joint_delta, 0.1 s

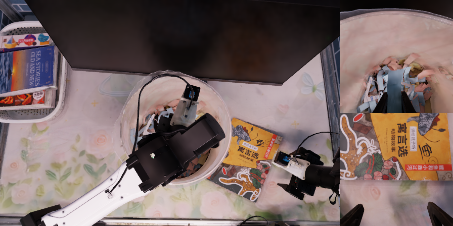R joints -34 79 46 -61 -23 -99, 197 -352 71, 16 37 -91, 91 -42 -1, 89. L joints -56 109 115 -69 -26 -34, 310 -26 261, 59 -10 -80, -25 -97 -6, 17. Camera 154 -1 938, 25 1 -97, 1 -100 0

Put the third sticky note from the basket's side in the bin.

R500500500500500500501 L531476375580591539496
